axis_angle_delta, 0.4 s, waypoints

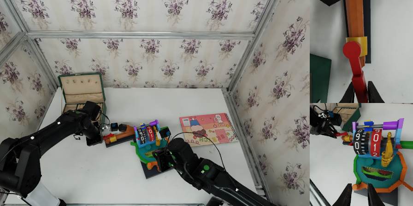R 211 -84 175, 57 56 -61, 52 -81 -26, 24. L 325 191 74, 18 -13 -97, -94 -31 -13, 20. Camera -113 -62 867, 65 -1 -76, 0 -100 2

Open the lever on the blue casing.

right position: 0.0 0.0 0.0; rotation: 0.16 -0.22 -0.96 0.1
left position: 0.8 0.4 0.1; rotation: 0.43 -0.83 -0.35 2.5; gripper: 1.9
